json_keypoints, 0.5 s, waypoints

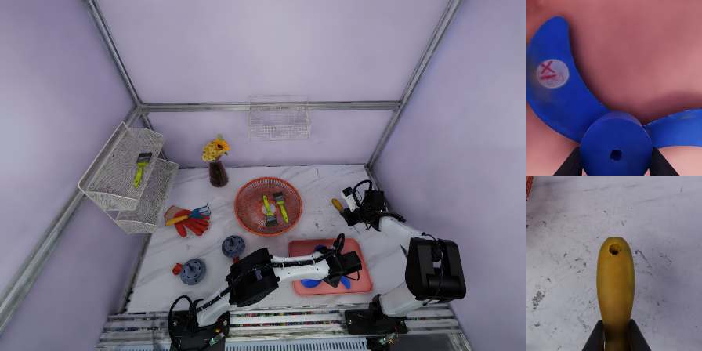R 397 -276 75, 59 28 -76, 42 -91 -1, 20. L 161 -152 30, 28 -17 -95, -54 -84 -1, 51. Camera -109 88 906, 66 -1 -75, -1 -100 0
{"right": {"points": [326.5, -309.9, 165.9, 388.4, -258.3, 74.8, 405.3, -294.7, 74.5]}, "left": {"points": [128.0, -132.0, 143.5, 142.2, -181.8, 29.7, 180.1, -122.3, 30.3]}}

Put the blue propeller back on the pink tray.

{"right": {"points": [327.3, -310.5, 166.2, 392.7, -267.5, 74.7, 401.3, -285.5, 74.5]}, "left": {"points": [128.0, -132.1, 151.6, 138.6, -187.4, 37.6, 183.7, -116.7, 38.4]}}
